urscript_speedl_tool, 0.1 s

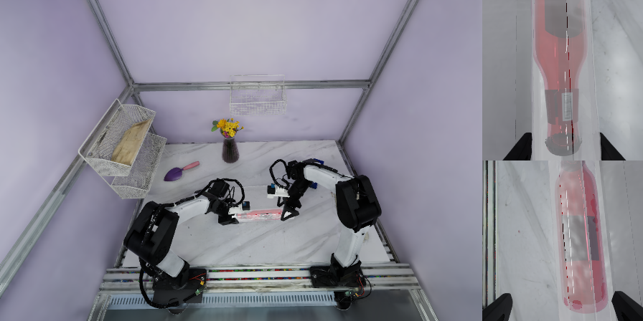R 170 811 392, -47 80 -38, 0 43 90, 92. L -32 847 385, 52 85 8, 2 8 -100, 55. Camera 888, -1 76 65, 100 1 0

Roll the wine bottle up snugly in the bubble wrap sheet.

speedl(in_tool([0.000, -0.033, -0.002, -0.58, 0.01, -0.35]), a=5) # right
rq_move(3) # right
speedl(in_tool([0.011, -0.013, -0.014, -0.54, 0.01, -0.36]), a=5) # left
rq_move(137) # left
